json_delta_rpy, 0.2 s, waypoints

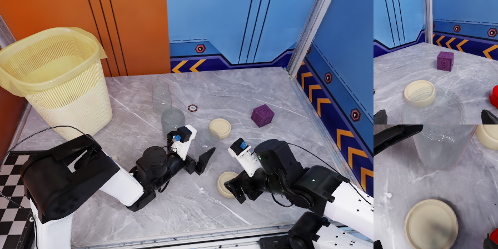R 190 -175 89, 53 35 -77, 56 -83 1, 93. L 297 -76 122, 62 -79 -4, -79 -62 0, 92. Camera -108 13 714, 62 -7 -78, -11 -99 1

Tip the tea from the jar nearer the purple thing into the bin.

{"right": {"position": {"x": -0.1, "y": -0.3, "z": -0.2}, "rotation": {"roll": 0.0, "pitch": 0.1, "yaw": -0.1}, "grip": 1.00}, "left": {"position": {"x": -11.6, "y": 14.7, "z": 34.0}, "rotation": {"roll": 1.6, "pitch": 1.0, "yaw": 0.0}, "grip": 1.00}}
